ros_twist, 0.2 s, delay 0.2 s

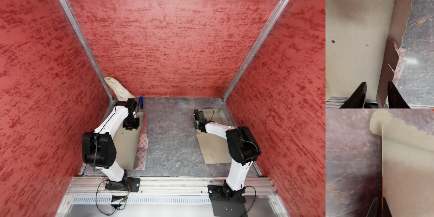R 466 -221 27, 63 -27 -72, 11 -89 44, 2. L 309 290 124, 0 -1 -100, 18 -98 1, 30. Camera -43 67 800, 63 4 -77, 8 -100 1

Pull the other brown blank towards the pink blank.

right_twist: {linear: {x: -0.010, y: 0.140, z: 0.029}, angular: {x: 0.24, y: 0.01, z: 0.02}}
right_gripper: {position: 0.000}
left_twist: {linear: {x: 0.000, y: 0.000, z: 0.000}, angular: {x: 0.00, y: 0.00, z: 0.00}}
left_gripper: {position: 0.030}
